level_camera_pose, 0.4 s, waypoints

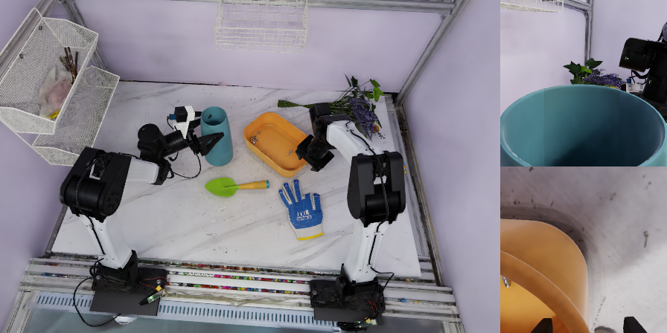R 198 867 505, -12 99 11, 71 17 -69, 45. L -99 710 539, 90 -11 42, 42 -2 -91, 79. Camera 915, 1 87 49, 100 -1 0
R550717376488599511571517431045 L475678385590489542542498409079

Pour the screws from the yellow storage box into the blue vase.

R550716376488599512571517431000 L474675382590491543543497410060
